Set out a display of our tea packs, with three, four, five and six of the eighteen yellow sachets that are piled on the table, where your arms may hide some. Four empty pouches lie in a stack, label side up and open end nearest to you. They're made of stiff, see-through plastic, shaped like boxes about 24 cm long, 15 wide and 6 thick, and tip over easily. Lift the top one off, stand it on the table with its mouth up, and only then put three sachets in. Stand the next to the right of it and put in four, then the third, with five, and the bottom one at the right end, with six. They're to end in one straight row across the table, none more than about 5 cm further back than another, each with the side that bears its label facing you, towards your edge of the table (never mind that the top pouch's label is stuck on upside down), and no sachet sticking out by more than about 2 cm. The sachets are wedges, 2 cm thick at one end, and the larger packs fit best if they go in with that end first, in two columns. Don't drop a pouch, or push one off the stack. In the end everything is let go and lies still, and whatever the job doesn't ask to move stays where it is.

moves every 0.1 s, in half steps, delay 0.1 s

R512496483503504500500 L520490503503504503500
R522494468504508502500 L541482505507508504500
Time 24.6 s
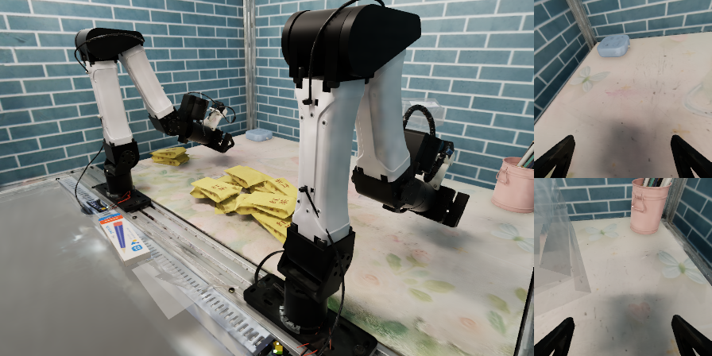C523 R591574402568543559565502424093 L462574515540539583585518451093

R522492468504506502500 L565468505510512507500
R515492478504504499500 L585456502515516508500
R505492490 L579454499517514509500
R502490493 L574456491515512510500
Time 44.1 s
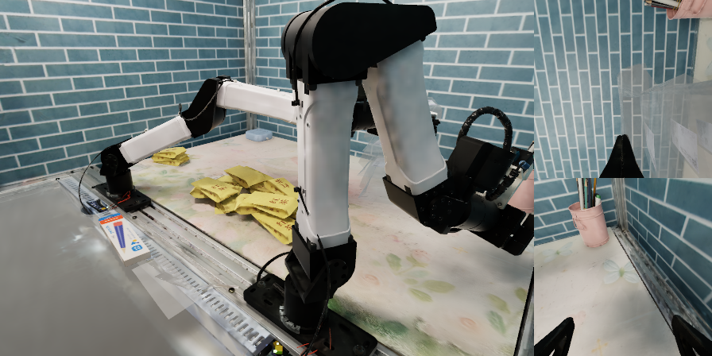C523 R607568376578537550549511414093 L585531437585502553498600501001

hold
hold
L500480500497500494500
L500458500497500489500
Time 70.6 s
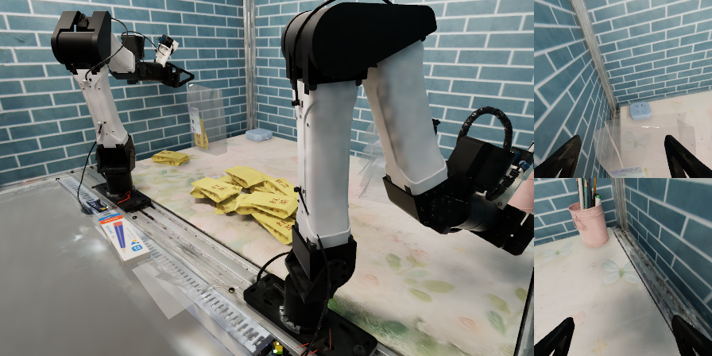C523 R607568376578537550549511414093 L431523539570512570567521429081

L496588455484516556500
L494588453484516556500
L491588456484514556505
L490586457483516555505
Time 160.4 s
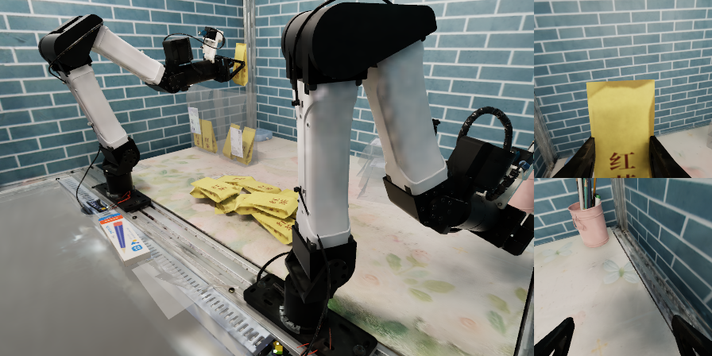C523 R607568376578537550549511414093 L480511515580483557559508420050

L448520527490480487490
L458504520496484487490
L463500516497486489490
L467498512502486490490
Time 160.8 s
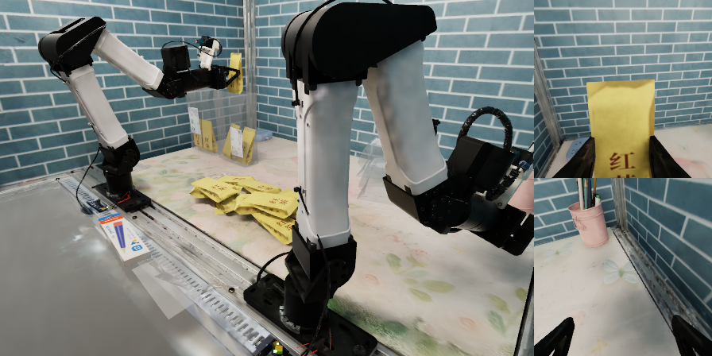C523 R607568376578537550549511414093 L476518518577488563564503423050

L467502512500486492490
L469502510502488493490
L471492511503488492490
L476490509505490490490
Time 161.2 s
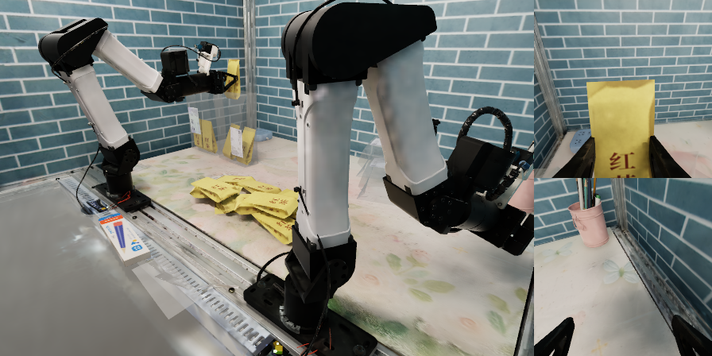C523 R607568376578537550549511414093 L473523519575492566566501425050

L479488506505490490490
L477488508505490490490
L477486508505490490490
L477486508506490492490
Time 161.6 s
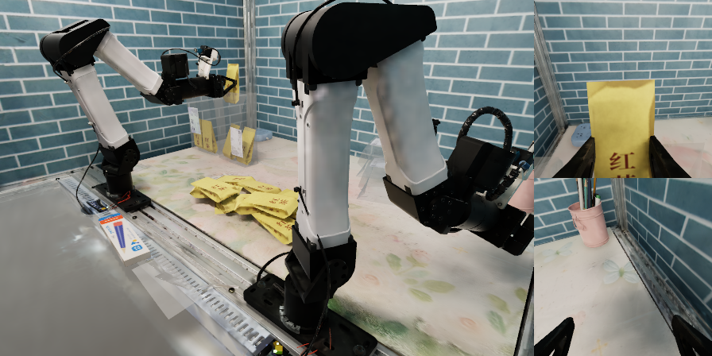C523 R607568376578537550549511414093 L472526520574494566567500425050

L479482506506490492490
L480478505507492490490
L481478507506492492490
L483478505506492492490
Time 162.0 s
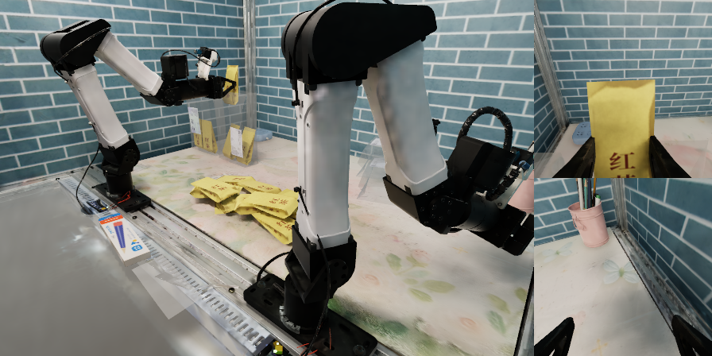C523 R607568376578537550549511414093 L472527520574494567567500426050

L484476504507492490490
L484478504506492492490
L486478502506494492490
L489478503506496492490
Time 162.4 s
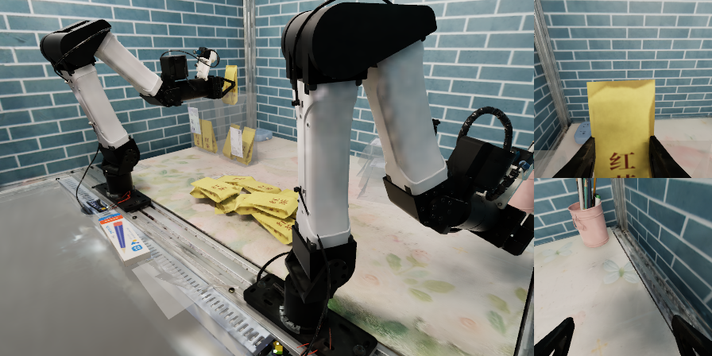C523 R607568376578537550549511414093 L471527521572493569569499427050

L492480500506496495490
L494484497504498496490
L497488497
L500494497
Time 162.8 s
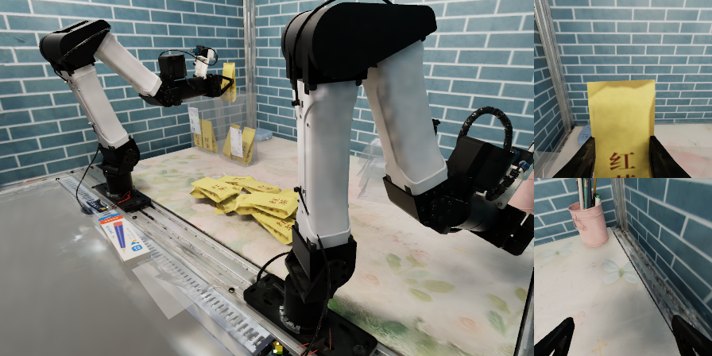C523 R607568376578537550549511414093 L469525521571490570570499429050

hold
hold
hold
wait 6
L501502499500500500532
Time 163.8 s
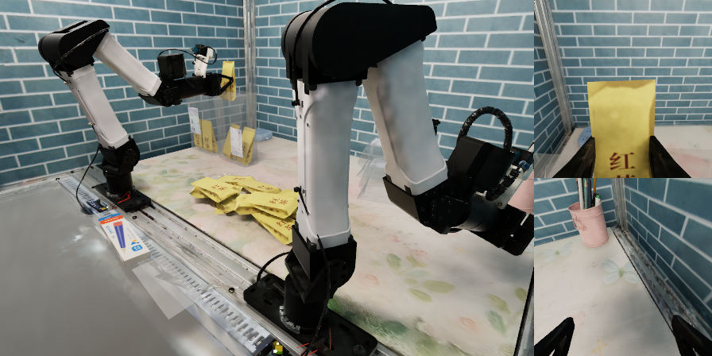C523 R607568376578537550549511414093 L469524521571489570570499429050

L501502499500500500532
L500502500500500500521
hold
hold
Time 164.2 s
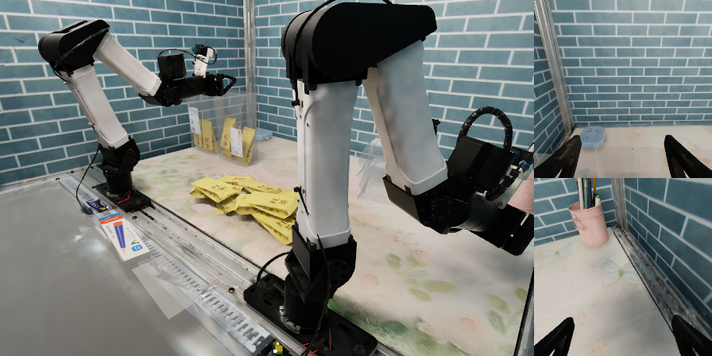C523 R607568376578537550549511414093 L469524521571489570570499429081

hold
L493482493
L485462484
L480458473486498497500
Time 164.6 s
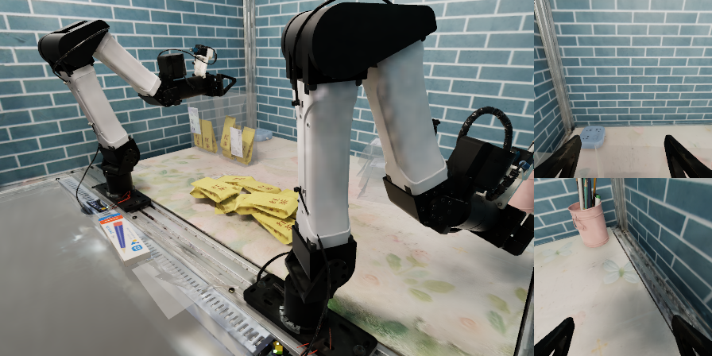C523 R607568376578537550549511414093 L469524520571489570570499429081

L478460468472496494500
L482488470456494495500
L487516471445492494500
L488546470436490497500
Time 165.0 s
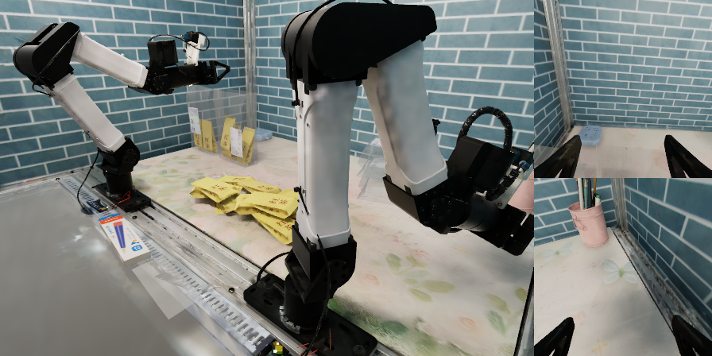C523 R607568376578537550549511414093 L465516514569492572571490430081

L487558471434486497500
L484560468434484497500
L483558467435484495500
L484558466438482495500
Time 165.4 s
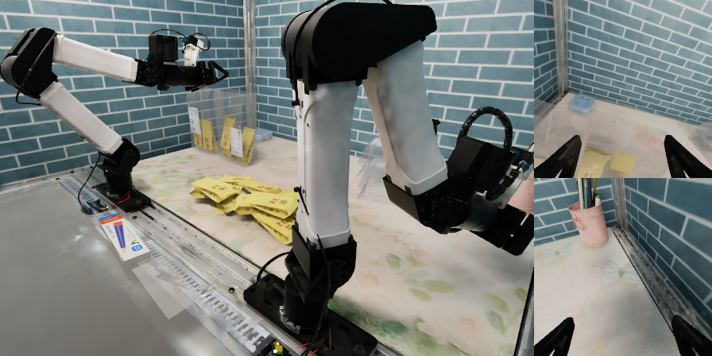C523 R607568376578537550549511414093 L464524507566514574573466441081

L485558464438482495500
L487558463439482497505
L487556463439482497505
L491554462441482498500
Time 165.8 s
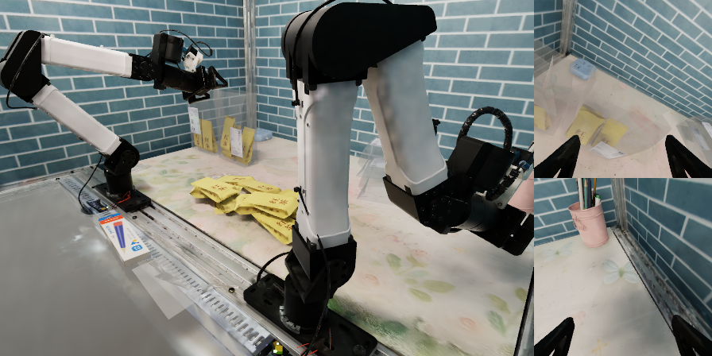C523 R607568376578537550549511414093 L464532502562532571575451456084

L494554459441482498500
L497556459442480500500
L498560458442478503500
L498560458442478503500
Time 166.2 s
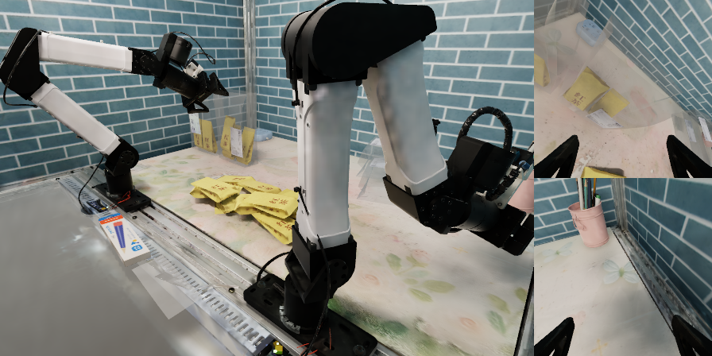C523 R607568376578537550549511414093 L464540495559550564577440476085

L498556458443476504500
L498554458445474506500
L501552455445474508500
L504550455445474508505
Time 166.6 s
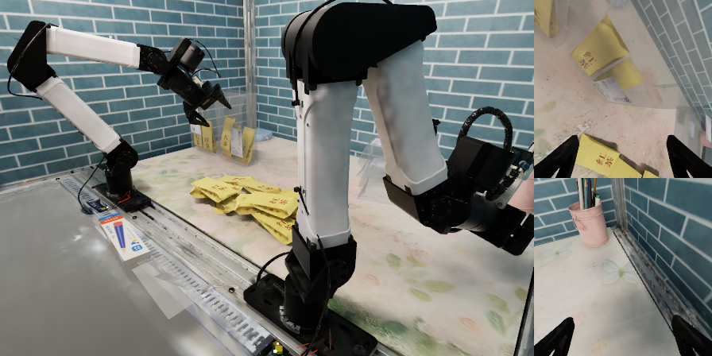C523 R607568376578537550549511414093 L466549488552567552579439500085

L503550453445472508505
L506550451445472508500
L509550448445472508500
L511550448445472508500
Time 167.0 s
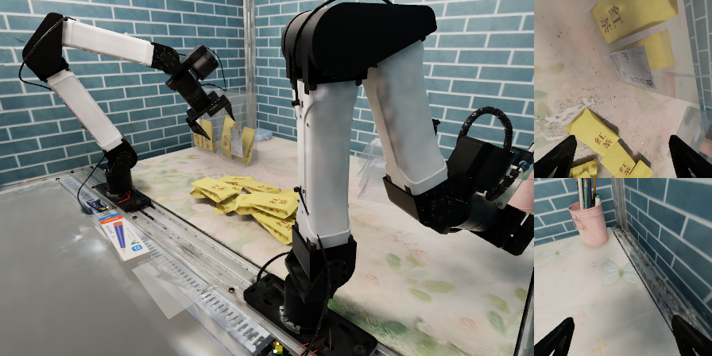C523 R607568376578537550549511414093 L469558481543583537579446528090

L514550448446470507500
L516550447446470507500
L520548445446470507500
L521548447446468510500
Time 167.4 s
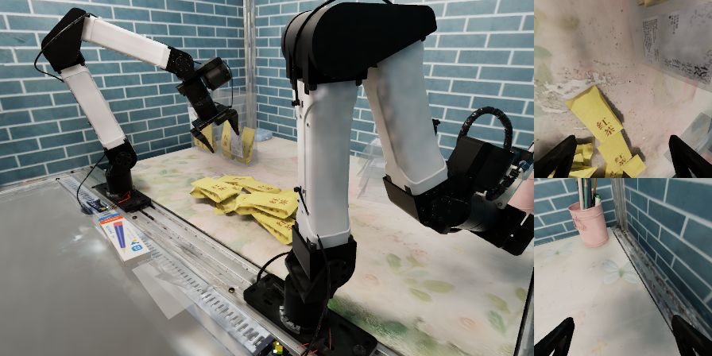C523 R607568376578537550549511414093 L472566475537590523576457548090

L523550448447468511500
L521556450447468514500
L518560452450470517500
L512540464463478513500
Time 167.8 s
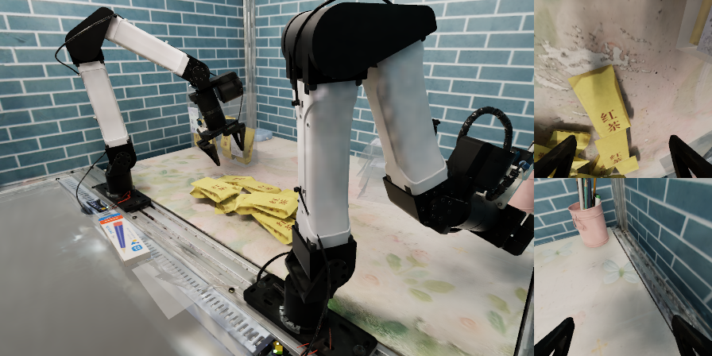C523 R607568376578537550549511414093 L476575469530595505569475567090

L508534473471484513500
L506530480480490514500
L505534485481492515500
L499528487485496514500
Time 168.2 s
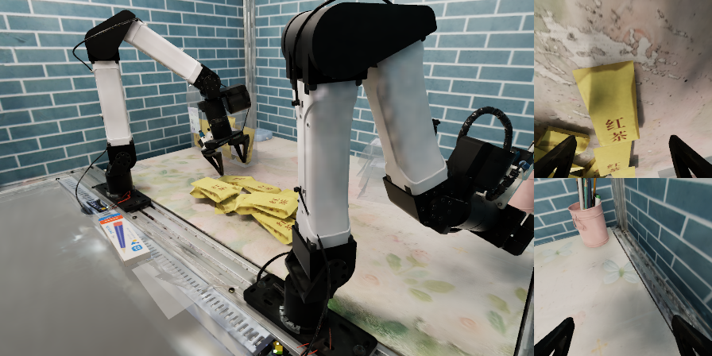C523 R607568376578537550549511414093 L478583466523597495564488576090

L496522487488498514500
L496516490490498512500
L496518490491498514500
L493520490490500515500
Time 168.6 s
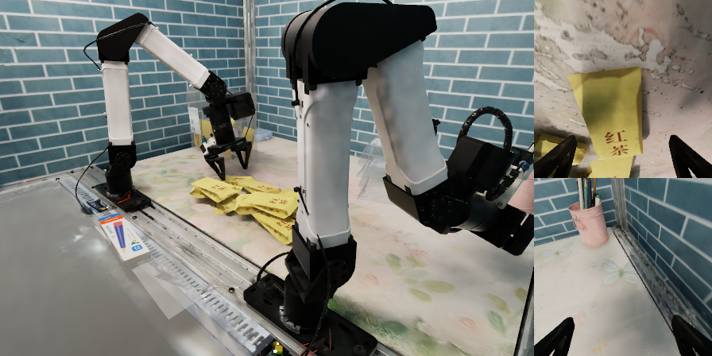C523 R607568376578537550549511414093 L479586466521598493564492577090

L492514488490500512500
L492512488491500511500
L489514488491500514500
L490516490491500514500
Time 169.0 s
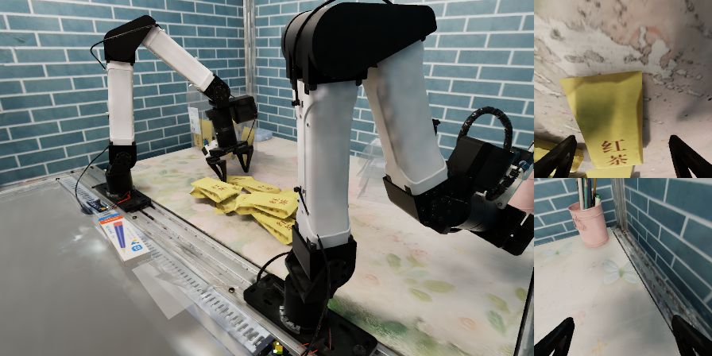C523 R607568376578537550549511414093 L479588466519598492564495577090

L490514490491500514500
L488506490493500510500
L488500490494500508500
L488500490494500508500
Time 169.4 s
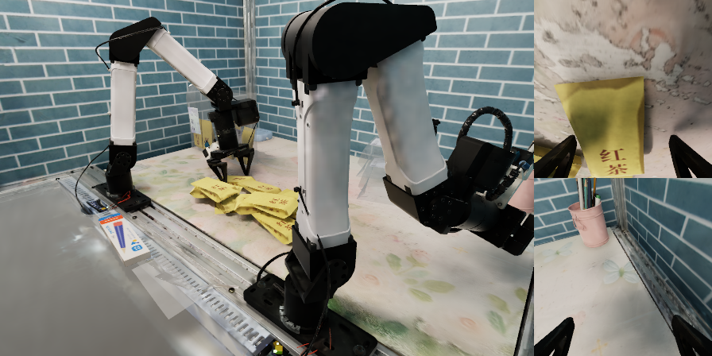C523 R607568376578537550549511414093 L479590466517598490564497577090

L488500490493500510500
L488500490494500508500
L488500490494500508500
L488504490494500508500
L489504491496500507500
L495502494
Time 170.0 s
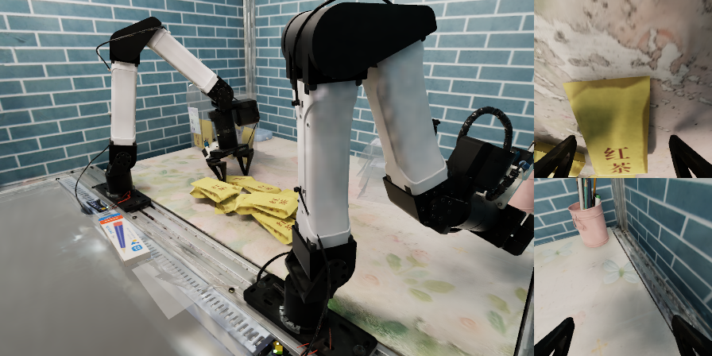C523 R607568376578537550549511414093 L478590465514598489564500577090

hold
hold
hold
hold
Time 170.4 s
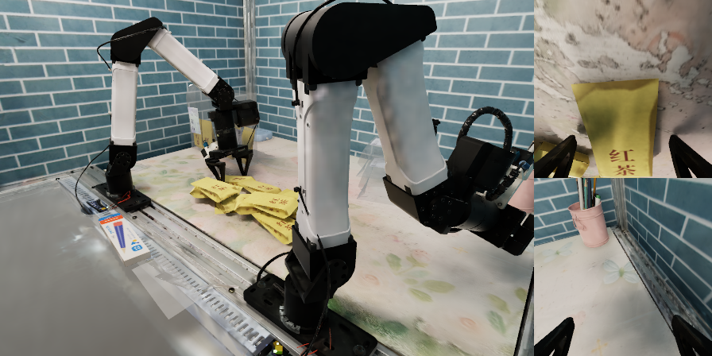C523 R607568376578537550549511414093 L477590465512598487564502577090

hold
L501500501501500499460
L501500501501500499460
L501500501501500499468
L501500501501500499485
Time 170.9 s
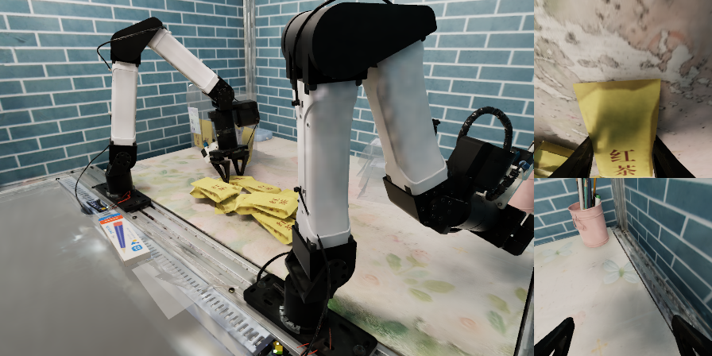C523 R607568376578537550549511414093 L478590464512598487564502577054

L501500501501500499487
L501500501501500499488
L501500501500500500488
L500500503500500500488
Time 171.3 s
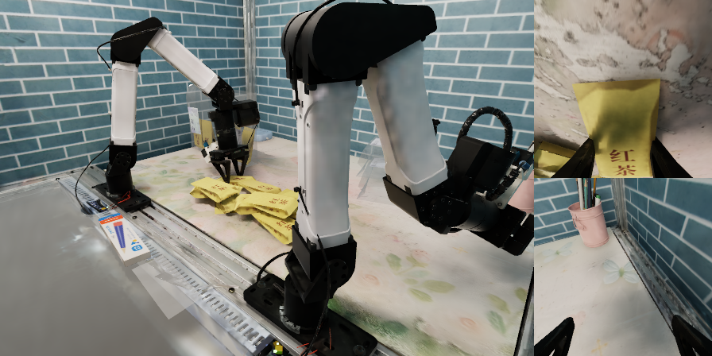C523 R607568376578537550549511414093 L478590465513598488564501577052

L490484510503496494490
L480468516505492490490
L474442519515494481490
L474422522523496475490
L478422523533504477490
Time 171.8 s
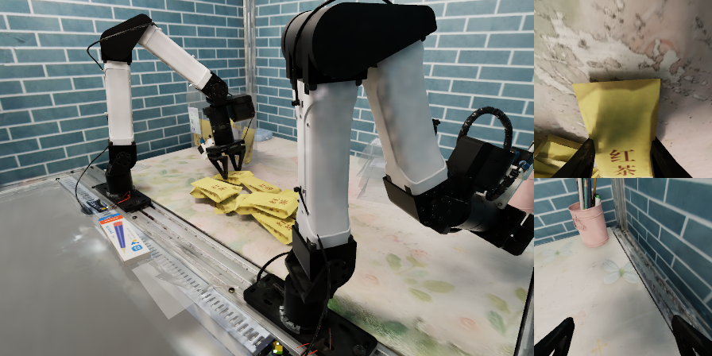C523 R607568376578537550549511414093 L476585466519598491562495578052

L481434529542512483490
L479448533548516490490
L478454535553520494490
L483450538557520496490
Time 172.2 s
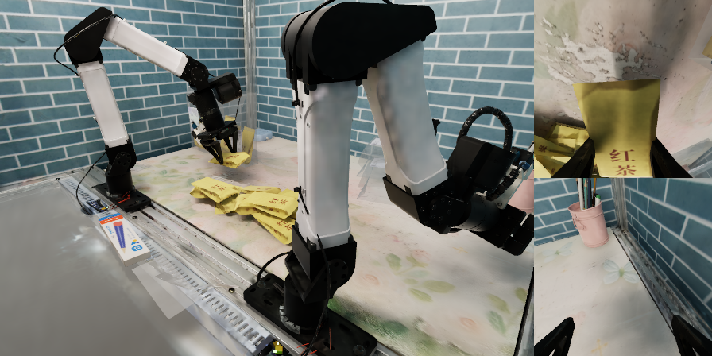C523 R607568376578537550549511414093 L473574469530595508563474573051

L486446543558520495490
L489442546560520496490
L487440548561520497490
L487434548561520497490
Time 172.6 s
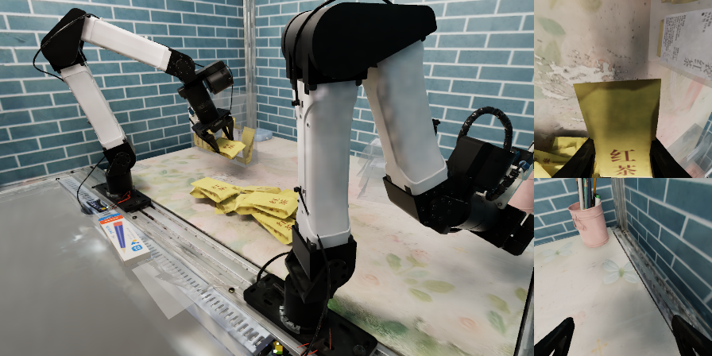C523 R607568376578537550549511414093 L471565473536588530569453555051

L487430548564518498490
L487426551564518498490
L490422551565518499490
L489418552565516499490
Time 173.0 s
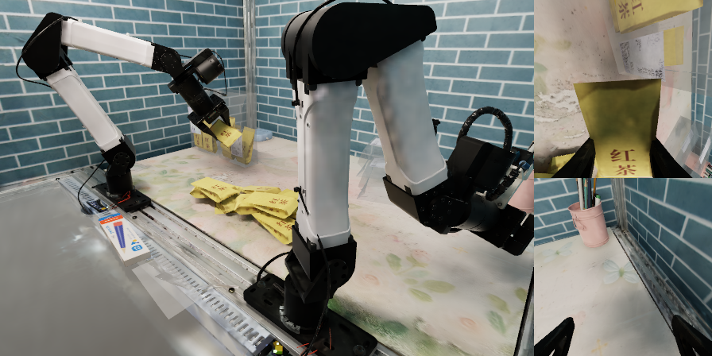C523 R607568376578537550549511414093 L469555478542577549572439533051

L490414551565516499490
L492410549565514499490
L493406551567514498490
L496402551567512498490
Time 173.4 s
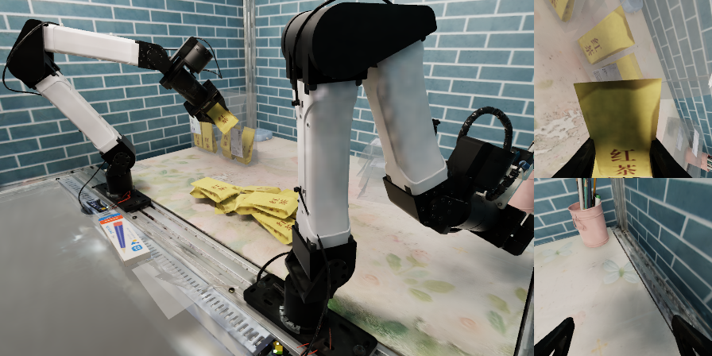C523 R607568376578537550549511414093 L468545483547563562574433511051

L496400548567510498490
L497394547568508496490
L499392545569506495490
L497390541569504495490
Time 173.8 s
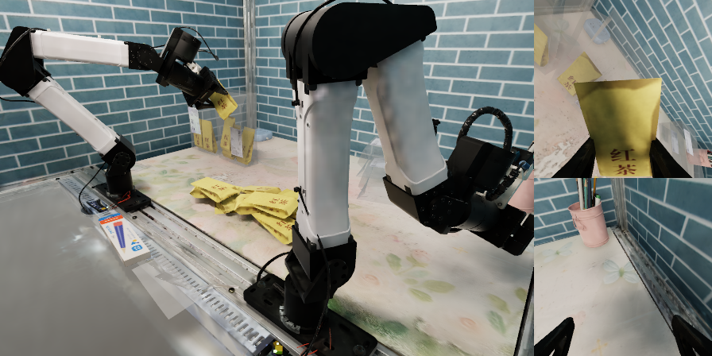C523 R607568376578537550549511414093 L468534488553544573573433487051

L498386538570504492490
L498382532570502492490
L496380531570502492490
L498384527569502495490
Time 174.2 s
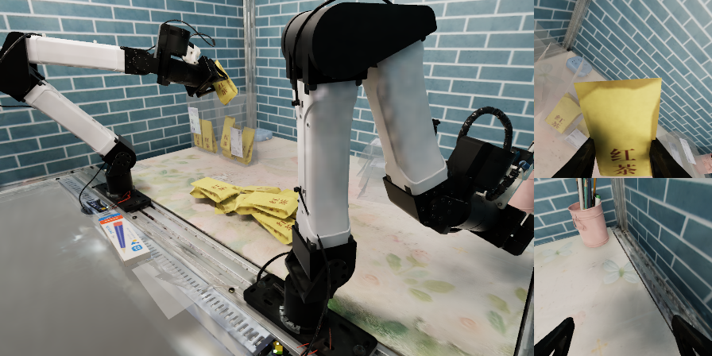C523 R607568376578537550549511414093 L468521494557519580572441463051

L498388524569500498490
L505398523569502503490
L511406523569504509490
L520426530563506517490
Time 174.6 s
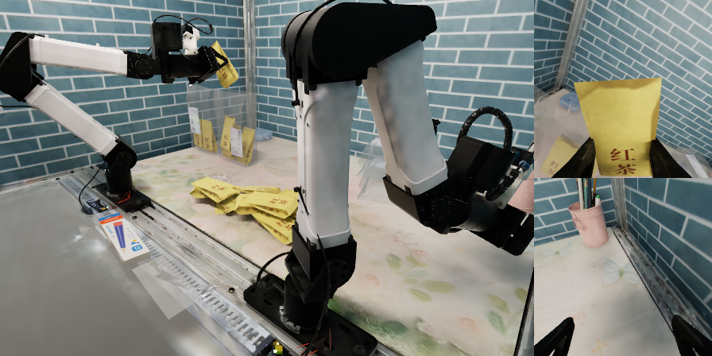C523 R607568376578537550549511414093 L469510499557498582573456448051

L526442533562510524490
L534466539554514531490
L541478544550516535490
L537502534537518531490
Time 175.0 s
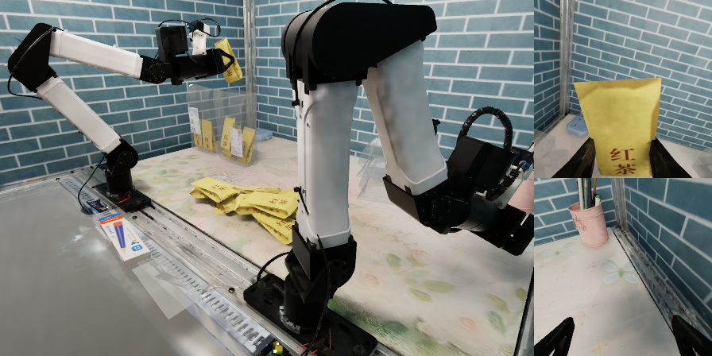C523 R607568376578537550549511414093 L473512508561495579577481439051

L532512522529518525490
L522510512522516518490
L516510496515514510490
L510516488511510506490
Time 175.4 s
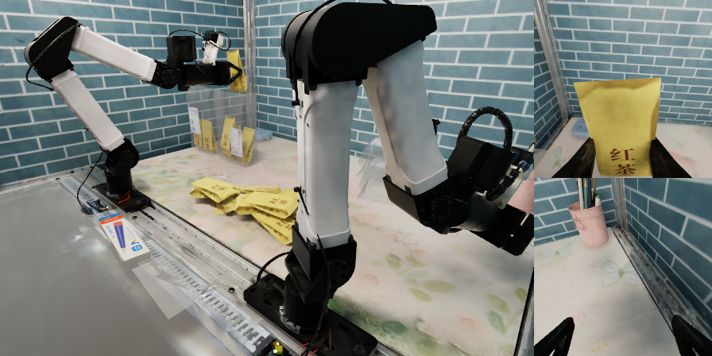C523 R607568376578537550549511414093 L477518511567500575574495433051

L508514482508508503490
L505508485508506500490
L505496485509506497490
L503494489509506497490
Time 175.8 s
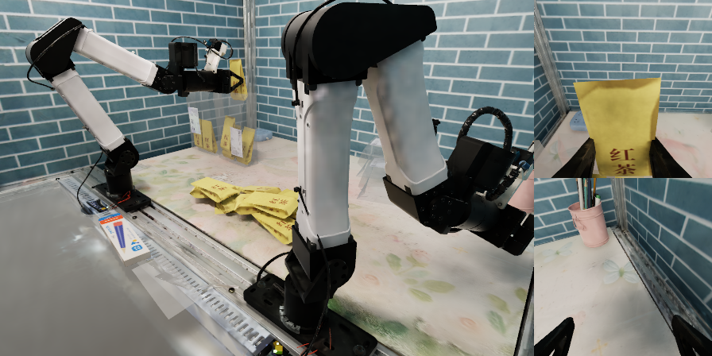C523 R607568376578537550549511414093 L478524510569505573573498431051

L503492489510504496490
L503494492509504497490
L503494492509504497490
L503494494509504497490
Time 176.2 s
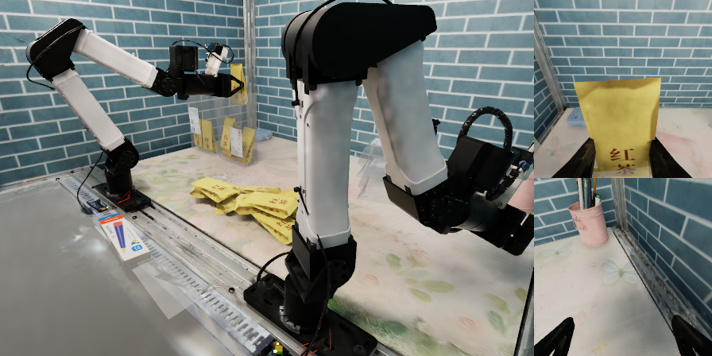C523 R607568376578537550549511414093 L478527508570507571572498430051

L503492494509504497490
L503488494510504496490
L502484496509502495490
L502482496510502493490
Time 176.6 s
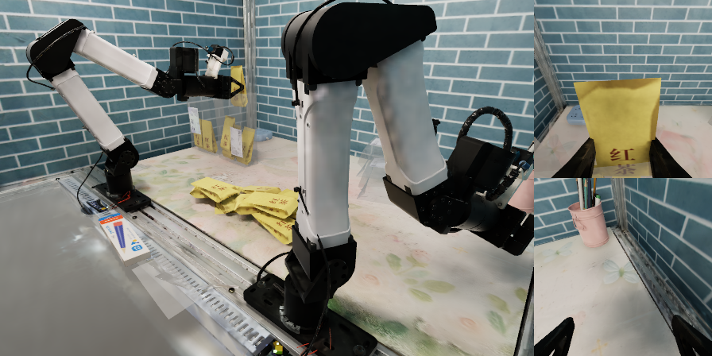C523 R607568376578537550549511414093 L478529508570508571571498430051

L503480497510502493490
L501480499510502493490
L501480499509502495490
L501484499507502496490
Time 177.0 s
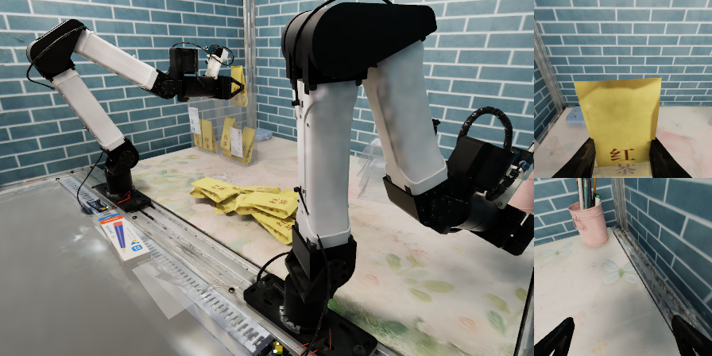C523 R607568376578537550549511414093 L479528508570506571571499430051

L501490499
L500494500
hold
hold
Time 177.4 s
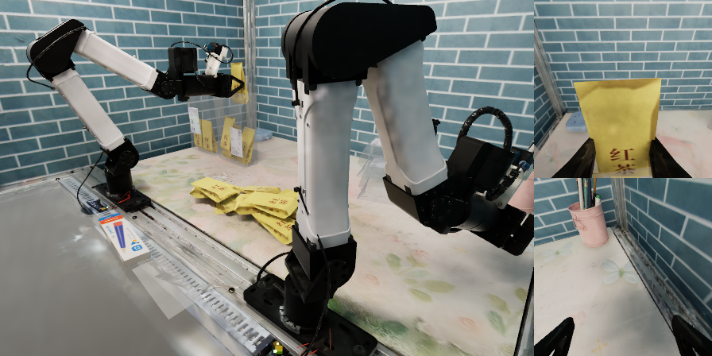C523 R607568376578537550549511414093 L479526508571503570570500429051

hold
hold
R498500510506504500500 L499502501499500501532
R498498521511508503500 L500502500499500501532
R495496532524516505500 L493484493499500501521
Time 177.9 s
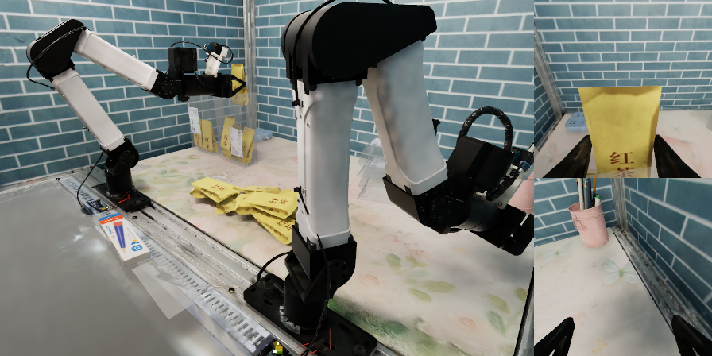C523 R607568377579537550549512414093 L479526508571503570570500429071

R489496541532520508500 L486466485
R483494541542524510500 L476458481
R479490536549528511500 L471452481499498501500
R478486535552530511500 L471462481496498504500
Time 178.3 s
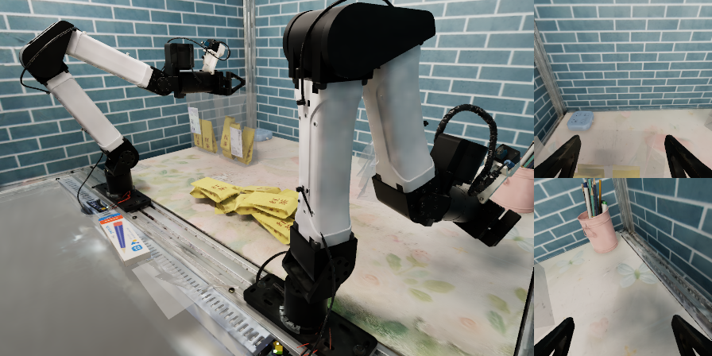C523 R604568385580533551544526414093 L477523506571503570570500429082

R476482533555532511500 L469474482493498507500
R475482532556532510495 L465484481491496508500
R475482529558532509495 L461490479490496510500
R475482526558532509489 L457494475490496510500
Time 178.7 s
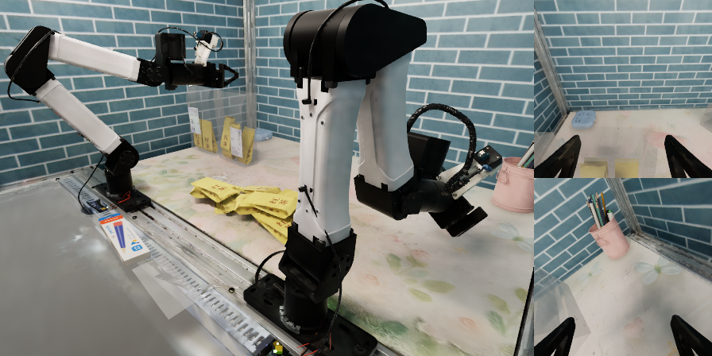C523 R599566393583526550533549419090 L472519502571506570570500429082

R474480525559534510492 L453498476488496511500
R474476522561534509488 L448502474488496511500
R473480520559534510492 L447504476487494512500
R473484518558534509489 L448506474487496510500
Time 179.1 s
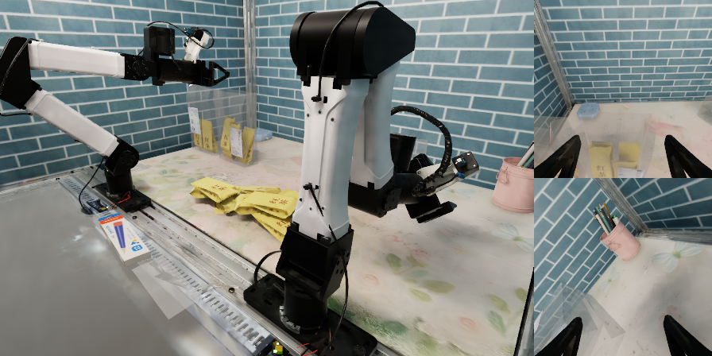C523 R593564400586518547522570432075 L465518497570511570571500429082

R473484518558534509493 L450508473487496510500
R477480519559532507488 L448512472487496510506
R481476521562530507492 L450510470486496511506
R482474522563528506491 L453508470487496510505
